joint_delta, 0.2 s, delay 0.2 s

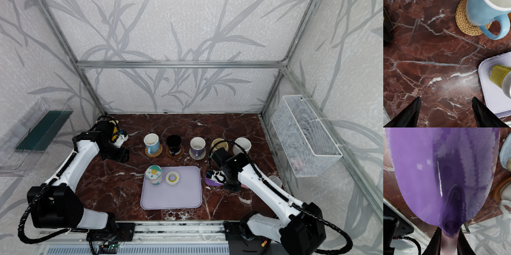R joints 32 69 54 -74 17 -44, 179 -251 126, 17 -23 -96, 95 -23 22, 21. L joints 1 83 71 -64 4 15, 299 295 151, 23 -6 -97, -26 -97 0, 71. Camera -117 -56 883, 64 0 -77, 0 -100 0

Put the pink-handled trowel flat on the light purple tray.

R639594557498511616494 L500500500500500500499
